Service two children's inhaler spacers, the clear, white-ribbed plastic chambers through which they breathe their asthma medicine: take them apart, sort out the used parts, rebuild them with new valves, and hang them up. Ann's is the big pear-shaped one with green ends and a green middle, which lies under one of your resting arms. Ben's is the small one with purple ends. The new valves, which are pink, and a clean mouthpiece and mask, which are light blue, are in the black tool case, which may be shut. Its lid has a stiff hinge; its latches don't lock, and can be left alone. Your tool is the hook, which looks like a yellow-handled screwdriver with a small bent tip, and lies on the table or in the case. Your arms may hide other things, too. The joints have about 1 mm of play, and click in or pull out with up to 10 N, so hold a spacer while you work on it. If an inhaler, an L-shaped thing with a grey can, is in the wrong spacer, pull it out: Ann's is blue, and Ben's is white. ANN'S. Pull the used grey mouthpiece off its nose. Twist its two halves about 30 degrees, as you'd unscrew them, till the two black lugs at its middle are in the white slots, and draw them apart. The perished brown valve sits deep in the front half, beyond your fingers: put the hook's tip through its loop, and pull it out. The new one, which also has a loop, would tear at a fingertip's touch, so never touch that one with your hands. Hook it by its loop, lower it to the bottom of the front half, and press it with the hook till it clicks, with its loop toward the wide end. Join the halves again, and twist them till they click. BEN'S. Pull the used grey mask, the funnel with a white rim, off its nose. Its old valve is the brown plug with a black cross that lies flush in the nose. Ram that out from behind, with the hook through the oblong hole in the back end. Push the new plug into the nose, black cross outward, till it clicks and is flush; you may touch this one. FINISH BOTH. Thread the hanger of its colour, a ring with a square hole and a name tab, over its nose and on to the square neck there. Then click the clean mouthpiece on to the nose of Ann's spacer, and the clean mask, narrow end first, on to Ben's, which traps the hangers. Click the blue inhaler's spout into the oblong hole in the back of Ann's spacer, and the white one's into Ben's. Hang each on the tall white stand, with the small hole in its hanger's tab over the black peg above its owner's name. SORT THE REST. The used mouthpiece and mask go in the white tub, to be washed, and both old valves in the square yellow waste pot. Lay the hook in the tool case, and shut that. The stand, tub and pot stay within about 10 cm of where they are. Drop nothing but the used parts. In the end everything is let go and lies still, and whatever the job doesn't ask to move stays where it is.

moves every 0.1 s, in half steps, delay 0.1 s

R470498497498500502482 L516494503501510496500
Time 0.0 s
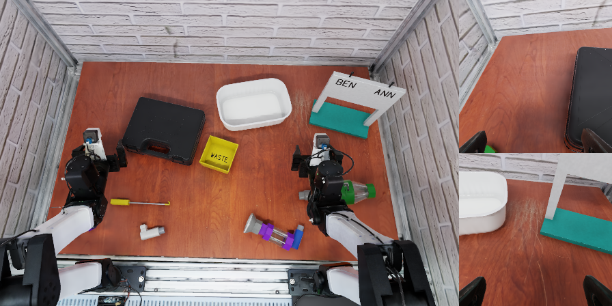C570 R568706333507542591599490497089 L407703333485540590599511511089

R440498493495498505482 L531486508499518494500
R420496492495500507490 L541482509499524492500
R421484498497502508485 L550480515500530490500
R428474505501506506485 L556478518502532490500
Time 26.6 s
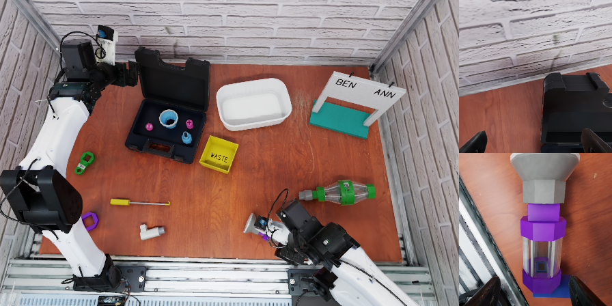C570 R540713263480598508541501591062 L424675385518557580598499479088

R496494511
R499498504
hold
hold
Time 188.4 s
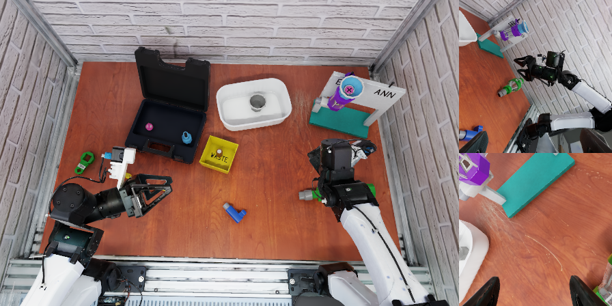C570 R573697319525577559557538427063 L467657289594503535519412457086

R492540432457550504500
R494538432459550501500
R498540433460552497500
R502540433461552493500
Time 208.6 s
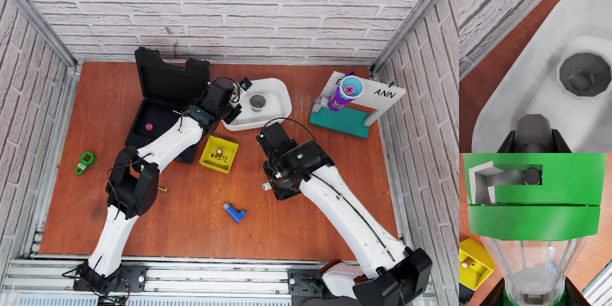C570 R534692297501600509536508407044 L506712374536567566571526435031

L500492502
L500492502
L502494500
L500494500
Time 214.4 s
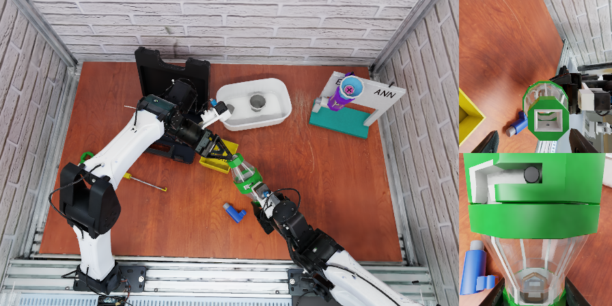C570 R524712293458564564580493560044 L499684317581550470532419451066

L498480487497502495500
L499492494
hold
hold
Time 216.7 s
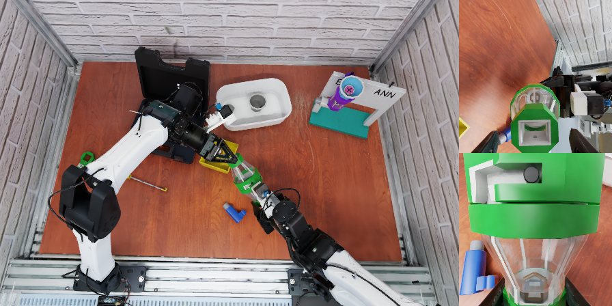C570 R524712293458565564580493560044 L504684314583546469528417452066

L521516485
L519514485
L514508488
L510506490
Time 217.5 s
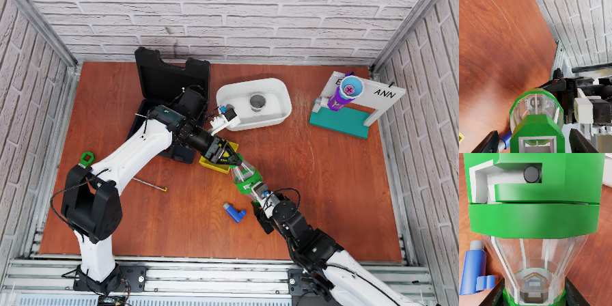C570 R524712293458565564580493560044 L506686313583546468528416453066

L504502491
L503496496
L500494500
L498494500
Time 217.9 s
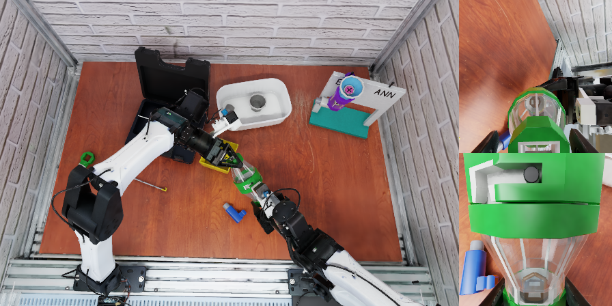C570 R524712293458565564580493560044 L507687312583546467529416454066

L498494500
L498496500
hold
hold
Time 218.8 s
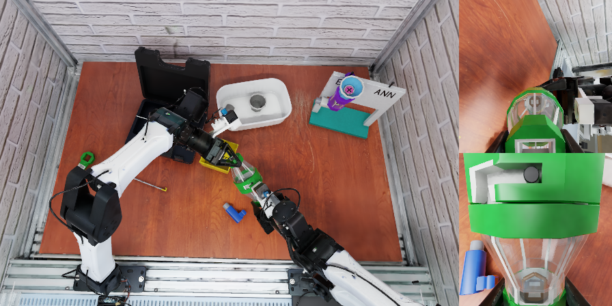C570 R524712293458565564580493560044 L507686312583546468529416453044

L500500500500500502460
L500500502500500502460
L500500502500500500460
L501500504490490510490
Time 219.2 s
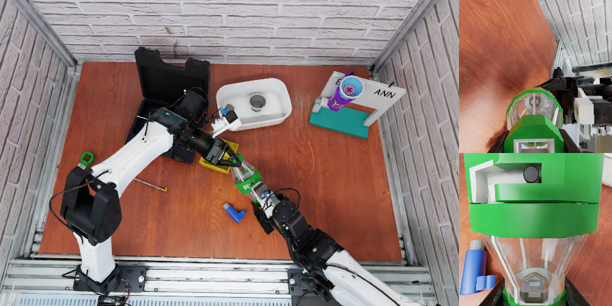C570 R524712293458565564580493560044 L507686312583547468529416453044

L501502504482480521490
L501502506474472530490
L501500508469468535490
R498496502 L501500508469466535490
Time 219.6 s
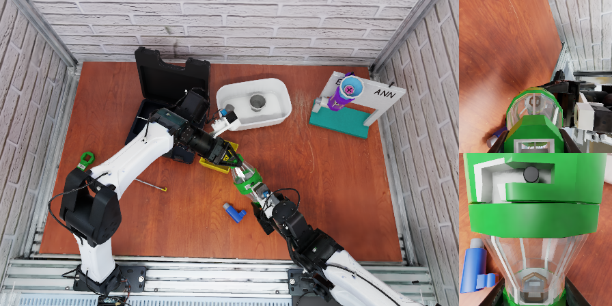C570 R524712293458565563580493560044 L507687312580553471543417465044

R498496502 L501500508469466537490
R500496502 L501500508471468535490
R500496502 L501500508474470534490
L501504506480478523490
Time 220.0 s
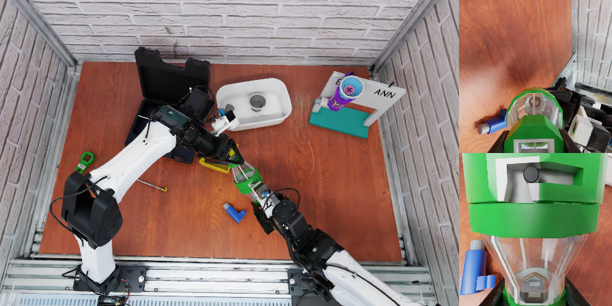C570 R524712293458564564580494560044 L507686312574562474559422481044

R501502496 L501510504486486512490
R503506496 L501512504491492506490
R503506496 L503512505493496503490
R505506497 L503512505
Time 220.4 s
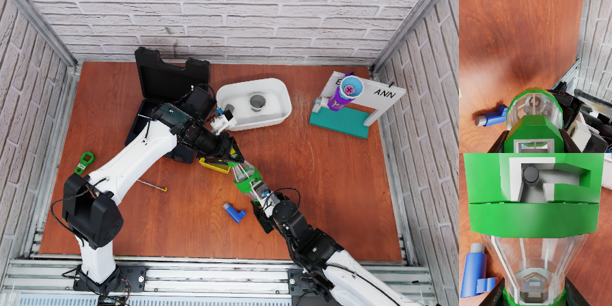C570 R524711294458564564580493559044 L507685313571566476566425490044

R503506496 L503512505
R503504496 L503510505
R503506496 L503510505
R503504496 L503510505
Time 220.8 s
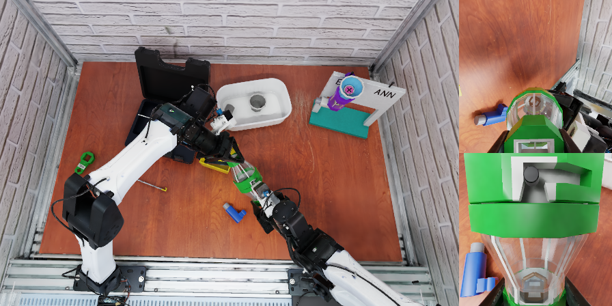C570 R524711294458564564580493560044 L507686313571566475566425491044

R502504498 L504508503
L504506503
L502504502
L501502504
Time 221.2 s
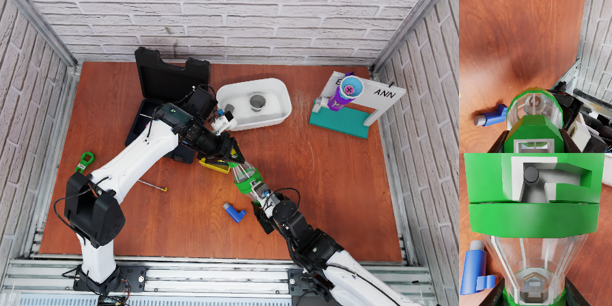C570 R524712293458565564580494559044 L508687313571566474566425491043

L501502504
L501502504
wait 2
L490492510
L479484516
L471474525
L462468532500502500490
R501504496 L456464543503500496490
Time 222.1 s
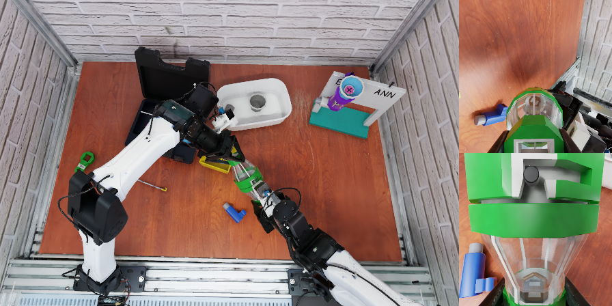C570 R524711294458563565581493559044 L508685314570566473566425491043

R503510492 L453464548505500495490
R501510492 L464474530505502495490
R503510492 L480484500500506498490
R503510494 L490490478496508499490
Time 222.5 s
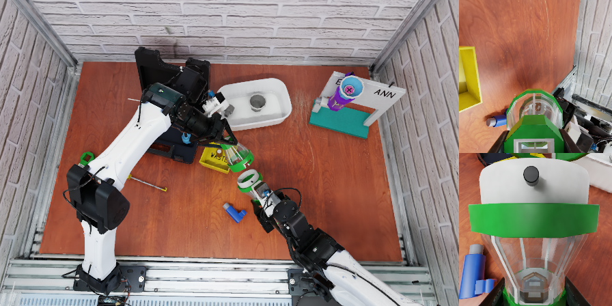C570 R524711294458563565580492560044 L502681324572566479565425490043

R503508496 L494490477496508497490
R503506496 L496490479496508497490
R502504498 L497488481499508496490
L499488484499506496490
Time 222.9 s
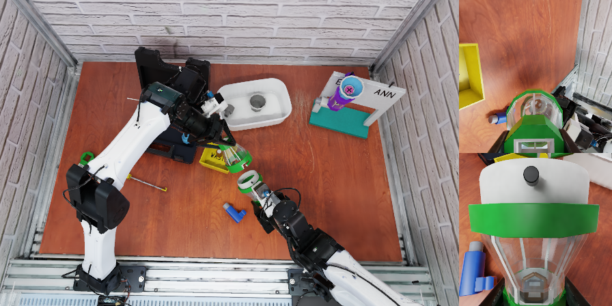C570 R524711294458564564580492560044 L501681323571566477566426490043

L500488488499504496490
L502488490
L503488492
L503488494
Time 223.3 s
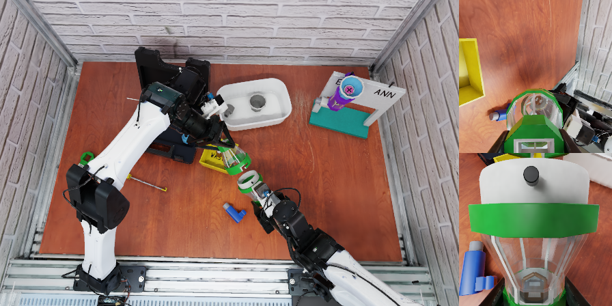C570 R524711294458564564580493560044 L501681322571566475566425489043

L503490496
L500492498
L500492500
L500494500
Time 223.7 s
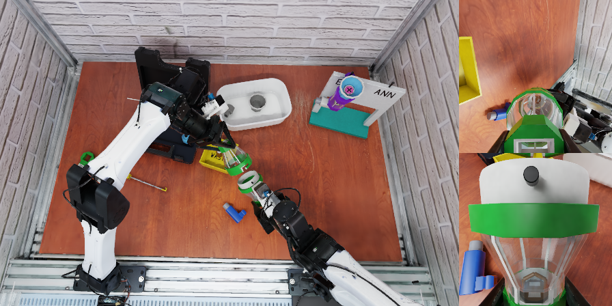C570 R524712294458565564580493560044 L501681322572565475565424490043

L498494500
L498494500
L498494500
L500494500
L500494500
L500496500
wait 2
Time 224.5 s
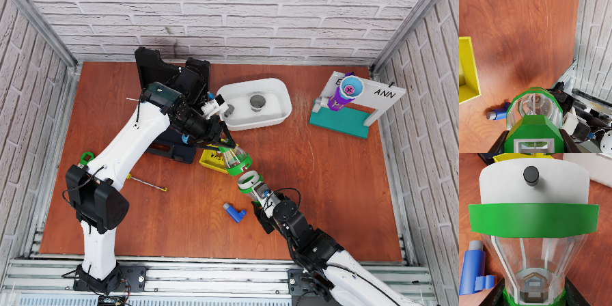C570 R524712294458565564580493560044 L501680321572565475564424489043

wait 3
L470498499508502510490
L440494495519504520490
L428492493522506524490
L410494490527506529490
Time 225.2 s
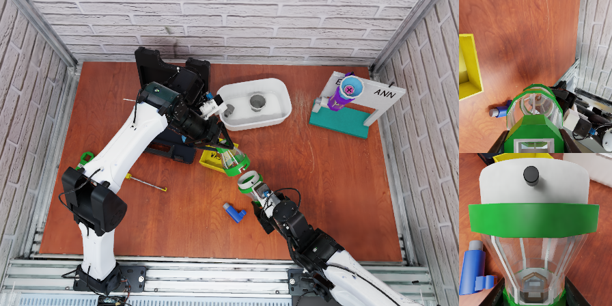C570 R524712293458565564580493560044 L499678320570568477566427485043

L401502488530506536490
L407512485526506535490
L409512477528506536490
L409514474530506536490
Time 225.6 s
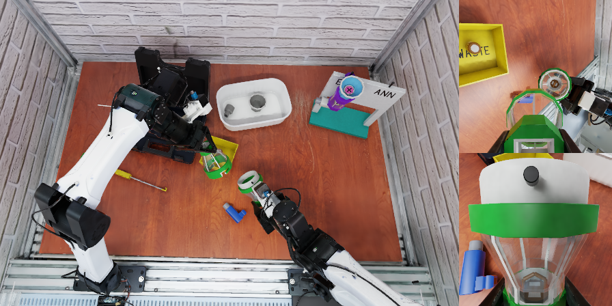C570 R524712293458565564580493560044 L487675316561578485574437475043

L421516478527504531490
L426514481535504533490
L427520479541504534490
L432532472546504537490
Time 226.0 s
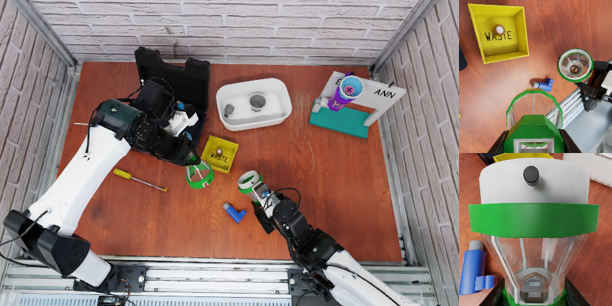C570 R524712293458565564580493560044 L477674308550586494580451466043

L442532471552504536490
L466542474555502534490
L481554480553500532490
L496560497548496527490
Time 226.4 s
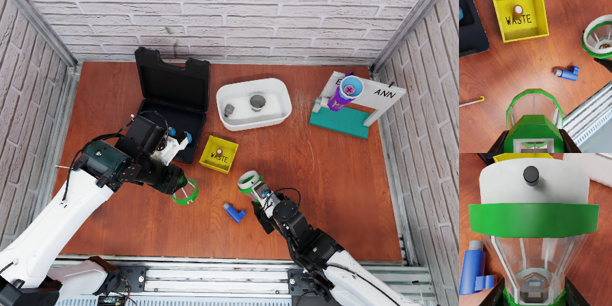C570 R524712293458565564580493560044 L470679295538592510584471453043

L506560511542492524490
L518556526538488517490
L524552527536488515490
L521550530533488510490
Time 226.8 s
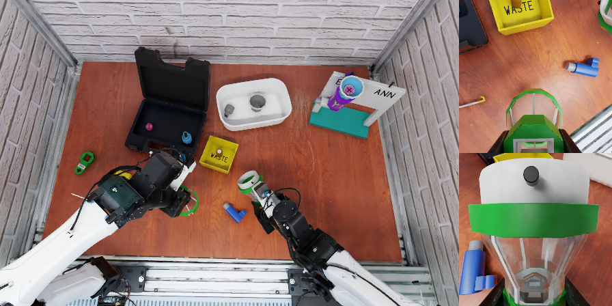C570 R524712293458565564580493560044 L472691288529593523584488447043

L517548529531488510490
L508550534525488507490
L502548535521488506490
L498542534517488505490
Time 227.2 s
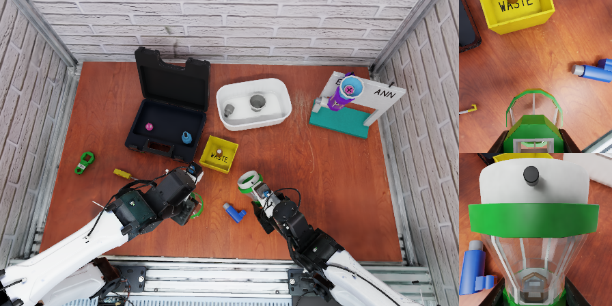C570 R524712293458565564580493560044 L474700287526592530584493447043

L498536532515490505490
L499534530513492506490
L497534528511492508490
L495534526509494508490
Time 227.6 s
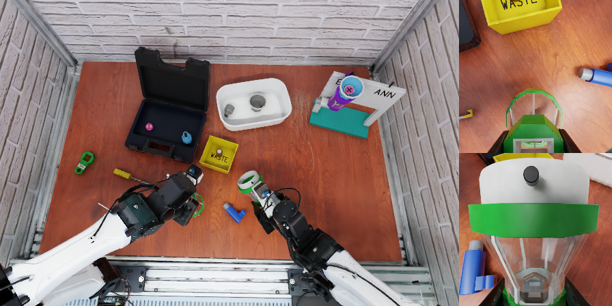C570 R524712293458565564580493560044 L474703287526591532585494448043

L493534525509494508490
L494532523509494508490
L494532523508494510490
L494532523508494510490
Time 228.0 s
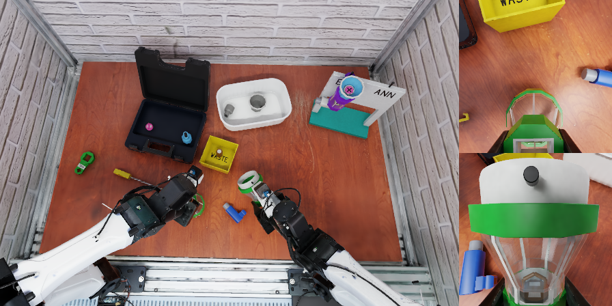C570 R524712293458565564580493560044 L475706288527591533585494448043

L492526523506494509490
L492522523506494509490
L492516521508494510490
L492516521508494510490
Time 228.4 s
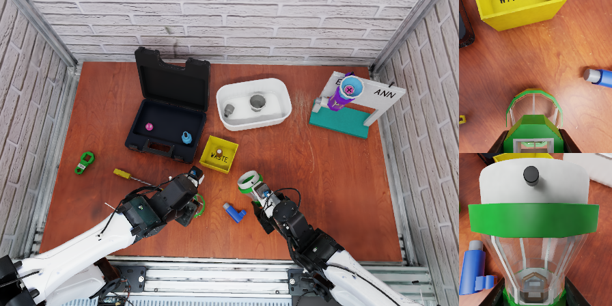C570 R524712293458565564580493560044 L475708288526591533585494448043

L492516521506494509490
L490516521506494509490
L491514517507494507490
L494508513505496505490
